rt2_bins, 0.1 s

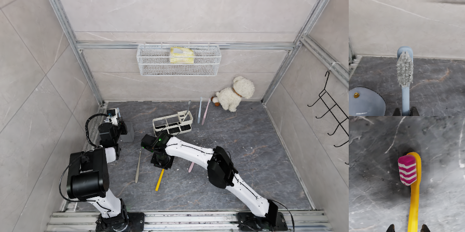R 247 135 34, 1 4 -100, -27 -96 -4, 26. L 456 365 165, 97 -1 -23, 1 -100 5, 7. Camera -122 86 885, 64 -1 -77, -1 -100 1

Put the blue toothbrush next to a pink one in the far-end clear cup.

0 128 128 127 127 128 128 184 126 128 120 128 128 128 255
